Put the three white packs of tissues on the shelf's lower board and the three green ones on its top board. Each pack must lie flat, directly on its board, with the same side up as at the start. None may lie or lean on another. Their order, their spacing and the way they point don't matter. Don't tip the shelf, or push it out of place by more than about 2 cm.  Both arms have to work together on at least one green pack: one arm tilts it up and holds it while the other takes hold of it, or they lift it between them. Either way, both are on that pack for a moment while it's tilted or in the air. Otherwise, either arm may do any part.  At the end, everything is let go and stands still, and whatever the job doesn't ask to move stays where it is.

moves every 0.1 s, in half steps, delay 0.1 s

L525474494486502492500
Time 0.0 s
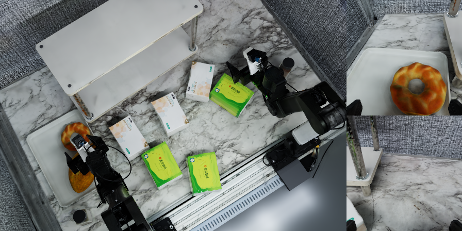C573 R556834413444521580581495558090 L413841331433541562571512569091

L551450489473506483500
L573440484471506482500
L585456477470504480500
L589508458461500476500
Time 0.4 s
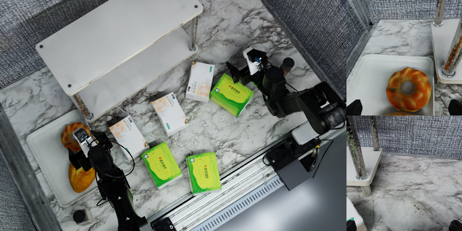C573 R556834413444521580581495558090 L420828332437545564575512565091

L563538454461496479500
L560528455468494483500
L566510458475494487500
L580492465478494489500
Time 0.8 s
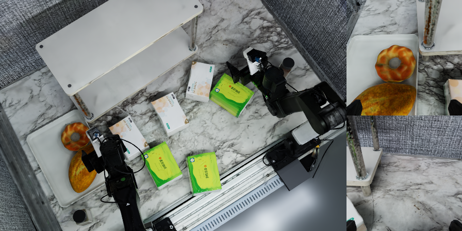C573 R556834413444521580581495558090 L433831329445561557578515560091

L555486471486492492500
L551490466485490493500
L555498461482490491500
L575494462481494493500
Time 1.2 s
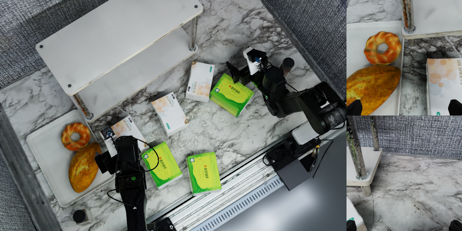C573 R556834413444521580581495558090 L444830327449567554580515557091

L552492469487492494500
L548494464486488496500
L552498461484488495500
L570496463483492494500
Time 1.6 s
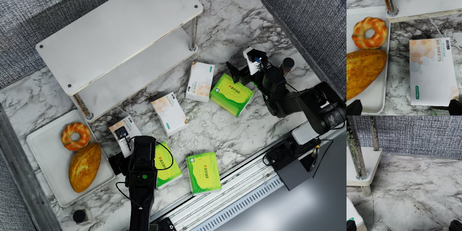C573 R556834413444521580581495558090 L456830325454573550582515555091

L548500468485490498500
L544506463483488497500
L549510462480490497500
L567506464480492497500
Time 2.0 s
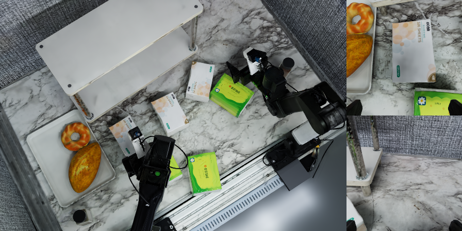C573 R556834413444521580581495558090 L468830323458578546584514553091

L545502469485492498500
L541508467483490497500
L542514465482490496500
L558518467480494495500
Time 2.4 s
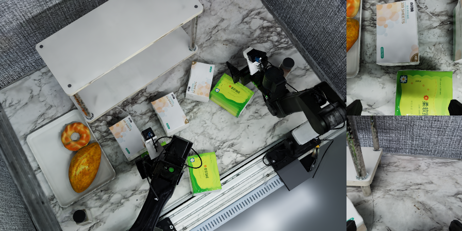C573 R556834413444521580581495558090 L478831320461583541585514551091

L552516469480496495500
L537518471480496495500
L524520472480496495500
L517524475480496495500
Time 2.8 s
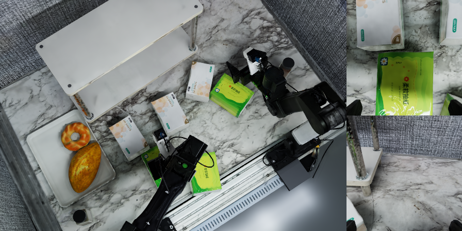C573 R556834413444521580581495558090 L488834319466587535586514550091

L515522479482498496500
L514516481483500497500
L513512482485500498500
L510510483487500499500
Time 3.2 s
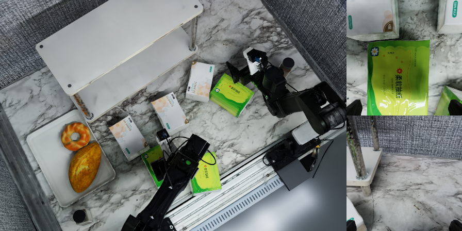C573 R556834413444521580581495558090 L491838318469591529586514549091

L510512483487500499500
L509512482487500499500
L505508484488500500500
L501502487492498502500
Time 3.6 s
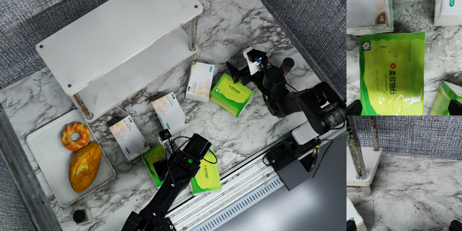C573 R556834413444521580581495558090 L493840317472592526587514547091

L498498487493498503500
L497498489493498503500
L496498488493500503500
L496500488494500506500
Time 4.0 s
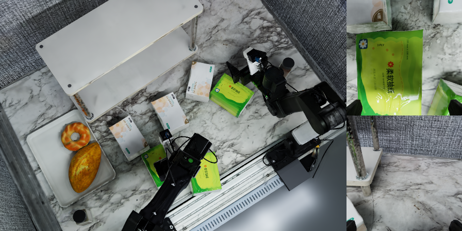C573 R556834413444521580581495558090 L494840317473593525587513547091

L494500487495500504500
L495500490495498504500
L494498494
L497498498
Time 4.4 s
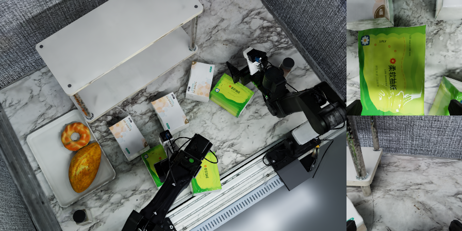C573 R556834413444521580581495558090 L494840316471593523587515547091

hold
hold
hold
hold
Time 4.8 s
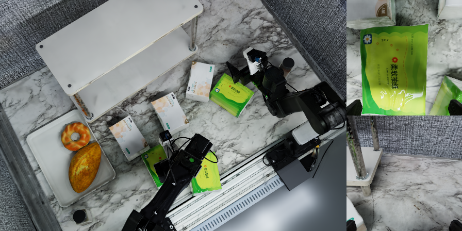C573 R556834413444521580581495558090 L493840315471593522587516548091

R494488494485496498500 L491524492494502513500
R491476488470492496500 L483550482489504526500
R479464473459488494500 L481558481489504526500
R469478455449484492500 L477554484492502521500
R460522431434484485500 L473532491501500510500
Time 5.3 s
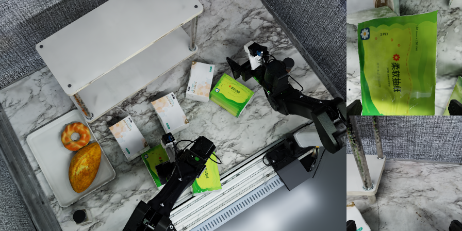C573 R554824413442524578580499560090 L492846313463591517585527544091

R454546414427484481500 L470518491504500505500
R468548426442488483500 L474512493
R474534428450494486500 L479512496507502497500
R472524427453496488500 L484520500509502494500
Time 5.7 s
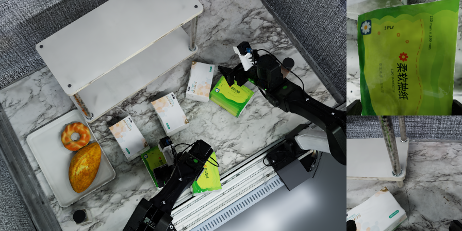C573 R545825404437545563574511567090 L490850311460590516584529545091

R464506429459494491500 L485526498508502491500
R461496429465496492500 L487520499511502486493
R464498429465498492500 L489512498514502478493
R462502425463498491500 L490510496515502472500
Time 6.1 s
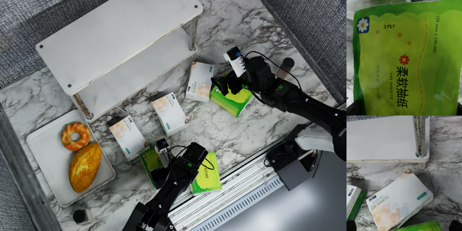C573 R537826393435558549570521569090 L487853311463591520585524546087

R461504427463500491500 L493508493515504467500
R459508428464500490500 L494508491512506465500
R459512428465500488500 L495506490513506463500
R458512430465500488500 L496508488511508462500
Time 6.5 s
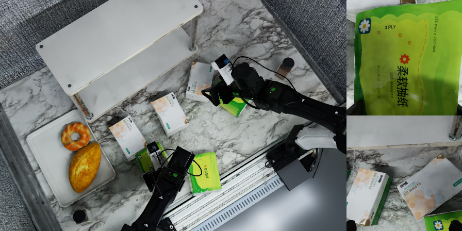C573 R529825380434567535567530568090 L483851310475592529587508549085

R457510429467502489500 L498508485510508464500
R457508429467500492500 L499510483510510464500
R457508429467500492500 L499512483510512464500
R454506430467500492500 L497512482510512464500
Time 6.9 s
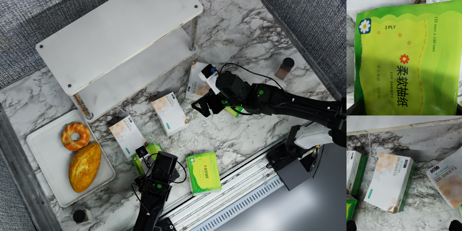C573 R520827369436574522565538566090 L480850309490592537586489550085

R451506428467498492500 L498512480510514464500
R451508423466496491500 L501514479511514467500
R451510423466496491500 L503514480510516469500
R451510423466496491500 L504514482512516470500
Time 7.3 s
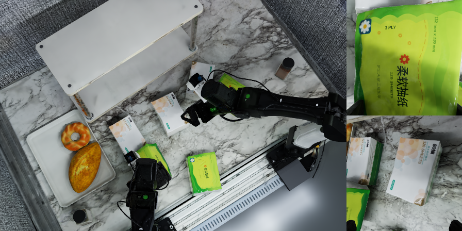C573 R511828358438578509565545562090 L476849308504589545582471550085

R449510422465496492500 L505516480511516471500
R450512420463494491500 L507516481508516475500
R451512423463494491500 L509516482509516477500
R449514422460492492500 L514516485505516484500
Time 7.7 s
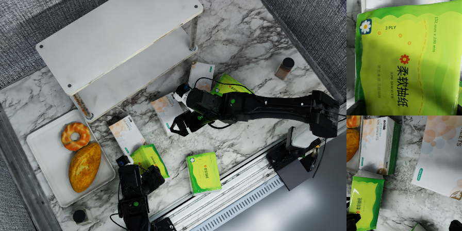C573 R502830347440580495564552556090 L473848306515584552577458547085

R449514422459492491500 L520516486503516488500
R457512429461492490500 L523518486501514491500
R461512437463490491500 L520520486498512492500
R471512445466490491500 L520518486498510492500
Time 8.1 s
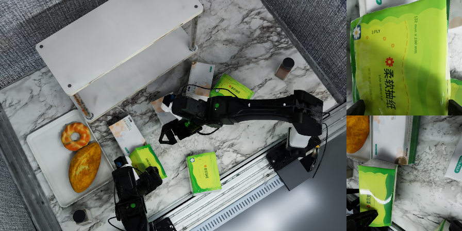C573 R493833337442579478563560549090 L473848306519582554577454543085

R475512452467492492500 L517518487497508493500
R479512457472492492500 L515514488499506495500
R489506465480494495500 L509510489498504496500
R487504471480494495500 L505508491
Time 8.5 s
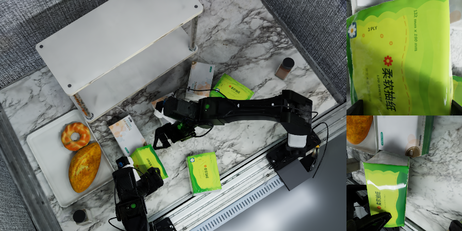C573 R489836332446577466564564543090 L475849306522581554578452540085

R488504474482492496500 L502506492
R484506476479492496500 L501506494
R487510478480492495500 L501506494
R487510478480494495500 L500506496
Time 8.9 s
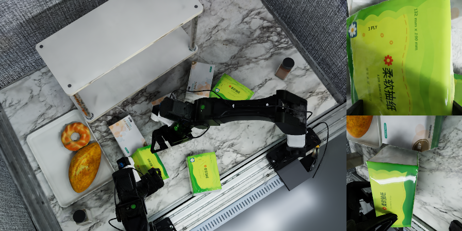C573 R487837329448575459564566540090 L475850306523581554578451539085

R486506480479494496500 L500506496
R491504485483496497500 L499506495
R494500491489496498500 L499504495
R495498497493498500500 L499504495
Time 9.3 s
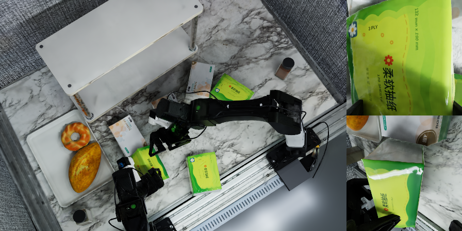C573 R486839326450572453564568536090 L475850306523581554578451539085

R494496499494498499500 L500504496
R496498500 L500504496
L500504496
R503504499 L498504496
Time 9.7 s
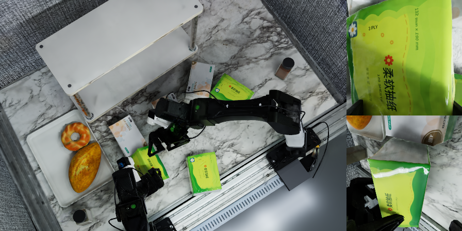C573 R484838326449571451563569536090 L475850306523581554578451539085

R505506499 L498504496
R505504499 L498504496
L500504496
L500504496
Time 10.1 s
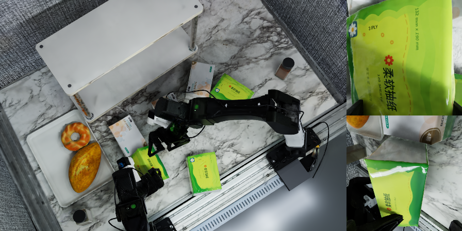C573 R485838325451571450564569535090 L475850306523581554578451539085

L500504496
L500504496
L500502496
R476516490503502499500 L500502496
R453534481507502497500 L500502496
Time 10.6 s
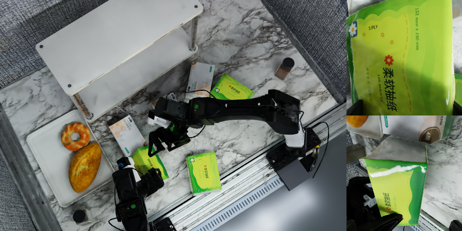C573 R485838325451571450564569535090 L475850306523581554578451539085

R450538479507504497500 L502502497
R454546476508502498500 L502502497
R461542479506504501500 L502502497
R462532486505504503500 L499502497
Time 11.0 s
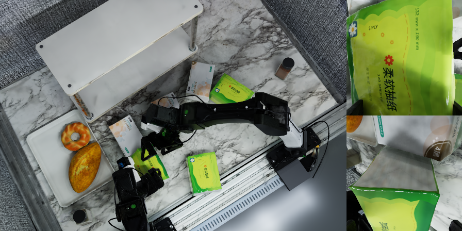C573 R479845323453573451566566535090 L475850306523581554578451539085

R467526489504504505500 L499502497
R476512493504502505460 L500502496
R483502494504502505460 L502502497
R489498495504502505466 L502502497
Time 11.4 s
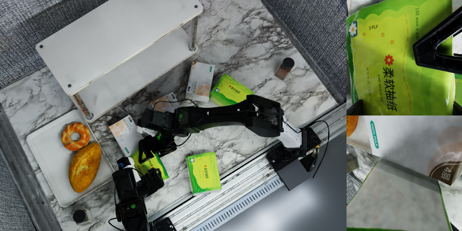C573 R475849321453573451566566535066 L475850305524581553578451540085

R494498499505502503481
R493498500505502503483 L496498502
R493498500505502503483 L495498504
R493498503504502505483 L497496505
R493496503 L498498503
R493496503 L498498503
R493496503 L495498504
R493498503 L497498505
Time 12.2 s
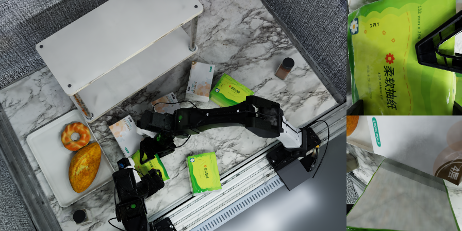C573 R475849320453573451566566535057 L476850305524582552577451541085

R493496503 L498498503
R496496502 L498498503
R496494502 L498496503
R498494503 L500496504
